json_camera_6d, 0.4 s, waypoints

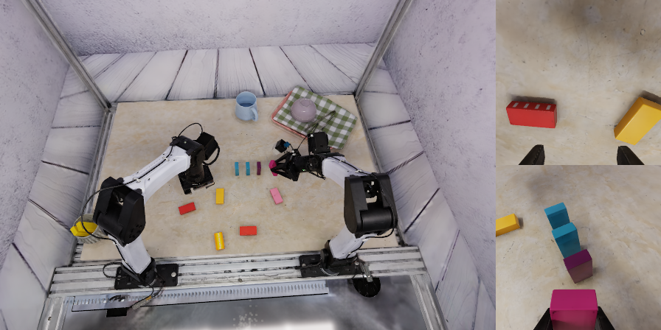R 102 6 986, -80 8 60, 34 -76 56, 28. L -175 83 947, -5 52 85, 91 -32 25, 52. Camera 955, 0 -48 -88
{"right": {"position": [0.102, 0.006, 0.986], "rotation": [-0.498, -0.647, -0.577, 0.339, -0.758, 0.558], "gripper": 0.028}, "left": {"position": [-0.175, 0.083, 0.947], "rotation": [-0.400, -0.794, 0.457, 0.915, -0.317, 0.250], "gripper": 0.052}}

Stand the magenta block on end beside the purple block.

{"right": {"position": [0.097, -0.009, 1.010], "rotation": [-0.196, -0.464, -0.864, -0.029, -0.878, 0.479], "gripper": 0.018}, "left": {"position": [-0.110, 0.077, 0.970], "rotation": [-0.058, -0.740, 0.671, 0.998, -0.051, 0.029], "gripper": 0.052}}
